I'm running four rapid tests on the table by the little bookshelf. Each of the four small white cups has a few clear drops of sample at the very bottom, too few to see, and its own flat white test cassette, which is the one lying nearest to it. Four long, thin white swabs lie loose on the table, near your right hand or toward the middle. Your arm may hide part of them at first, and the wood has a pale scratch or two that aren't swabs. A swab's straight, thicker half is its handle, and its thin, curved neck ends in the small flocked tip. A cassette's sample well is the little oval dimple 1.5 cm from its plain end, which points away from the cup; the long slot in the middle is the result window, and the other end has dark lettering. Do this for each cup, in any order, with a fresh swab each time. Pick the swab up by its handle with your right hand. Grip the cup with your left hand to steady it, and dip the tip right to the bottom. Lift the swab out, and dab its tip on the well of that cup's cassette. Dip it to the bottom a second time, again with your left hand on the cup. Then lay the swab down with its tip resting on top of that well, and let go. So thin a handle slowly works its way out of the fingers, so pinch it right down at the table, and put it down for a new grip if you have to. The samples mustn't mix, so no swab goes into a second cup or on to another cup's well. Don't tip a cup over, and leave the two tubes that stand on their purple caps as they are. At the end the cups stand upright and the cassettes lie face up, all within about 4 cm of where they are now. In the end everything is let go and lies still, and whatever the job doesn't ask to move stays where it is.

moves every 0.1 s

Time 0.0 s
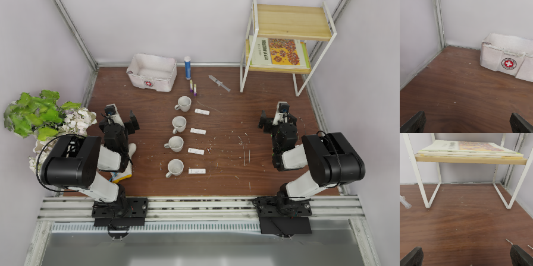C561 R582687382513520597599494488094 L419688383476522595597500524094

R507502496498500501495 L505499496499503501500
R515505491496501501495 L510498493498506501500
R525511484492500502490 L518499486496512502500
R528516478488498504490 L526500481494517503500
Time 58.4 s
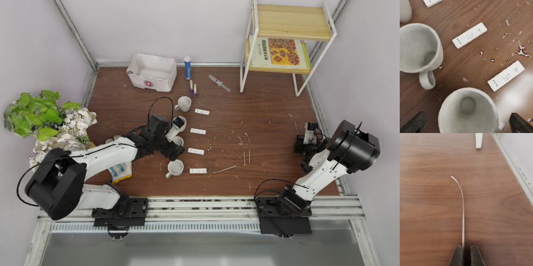C561 R616714367505549587600497496009 L478702354541582540569501427092

R497509495496500503495 L501504500
R497509495496500503495 L501504500
R497509495496501503500 L501504500
R498509495496501502500 L501503500
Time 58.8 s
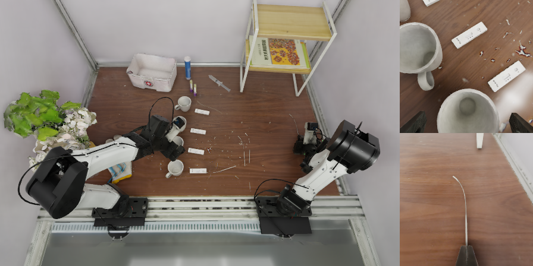C561 R615714367505548587600498496001 L478702354541582539569501427092

R498509496497501502500
R498508496497501502500
R498505496499501502500
R497501496501500502500
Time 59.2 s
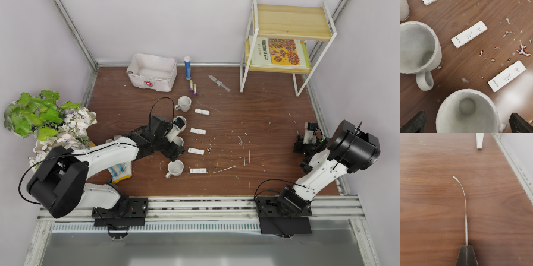C561 R615714367505548588600497496001 L478703354541583539569501427092

R497495496503500502500
R497491497505500502500
R496478498504499502500
R497468498503499502500
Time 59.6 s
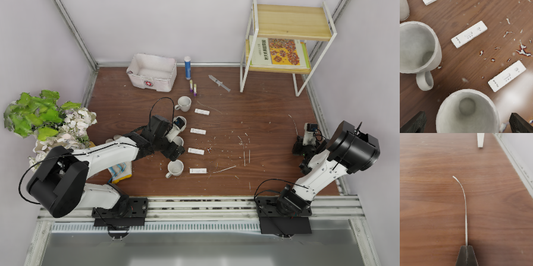C561 R614713366504549587600499495001 L478703354541583539569501427092

R499467500503499501500
R500467502503499501500
R498475501500499503500
R499473502501499503500
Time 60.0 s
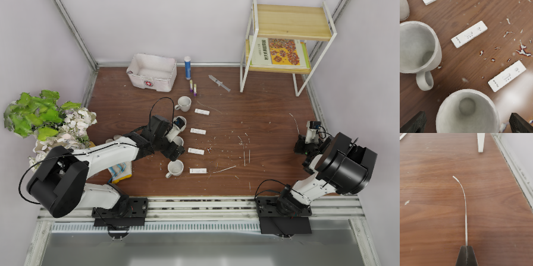C561 R613707364503551586600502495001 L478703354541583539569500427092

R502472505504499500500
R503475507505498499500
R504477508506498498500
R506472511508498496500
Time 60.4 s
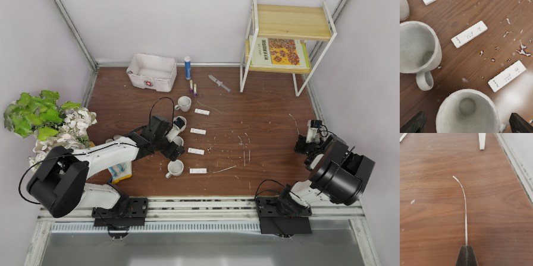C561 R612706363502554584600505494001 L478703354541583539569500427092

R508467513510498494500
R509465513511498493500
R509464513511498493500
R508467513511498493500
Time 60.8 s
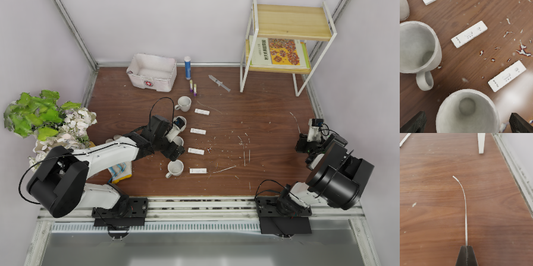C561 R612703363502553585600504494001 L478703354541583539569500427092

R508470512511498494500
R507473512510498494500
R507473512510498494500
R507473512510498494500
R507473512510498494500
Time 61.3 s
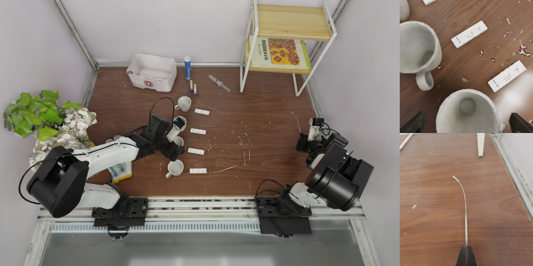C561 R613702364503552585600504495001 L478703354541583539569500427092

R506474511510498494500
R505479508508499495500
R503487505505499497500
R502494503
